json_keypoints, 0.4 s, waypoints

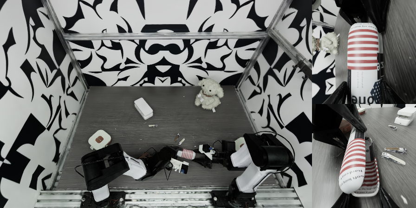R 209 -156 16, 25 90 -36, 96 -27 0, 43. L 212 -51 49, 56 -67 -49, -54 16 -83, 50. Camera -122 67 885, 63 -1 -78, -1 -100 1
{"right": {"points": [178.5, -264.5, 58.6, 178.1, -148.0, 15.8, 239.1, -164.9, 16.1]}, "left": {"points": [144.4, 28.8, 108.2, 193.1, -45.6, 20.4, 230.8, -56.5, 78.5]}}

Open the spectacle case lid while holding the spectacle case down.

{"right": {"points": [178.3, -263.4, 59.0, 196.5, -152.0, 17.0, 215.8, -157.1, 16.7]}, "left": {"points": [143.0, 27.9, 108.4, 188.0, -45.7, 15.2, 233.1, -58.1, 83.8]}}
